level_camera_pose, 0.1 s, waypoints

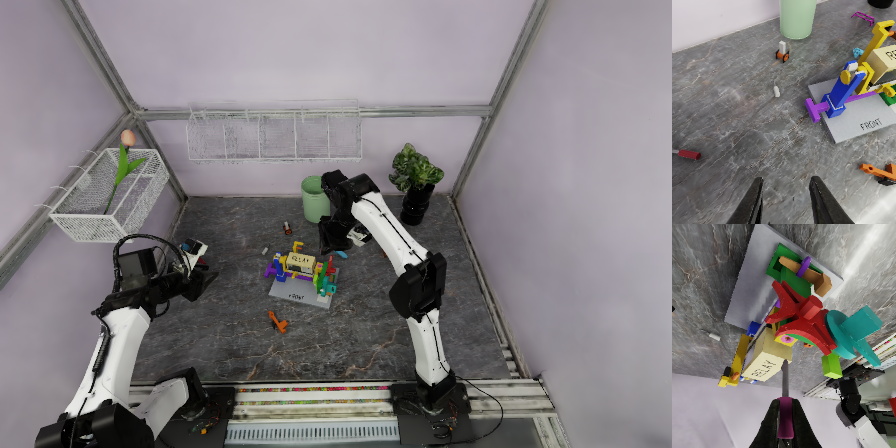R -33 669 452, -41 91 -9, 29 3 -96, 11. L -348 695 397, 40 62 68, 86 1 -52, 31. Camera 878, 0 77 63, 100 0 0
R492667363459591491529503404011 L413674349540562568586501448031

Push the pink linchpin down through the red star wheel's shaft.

R490670362455588487529500404000 L413674349540562568586501448032
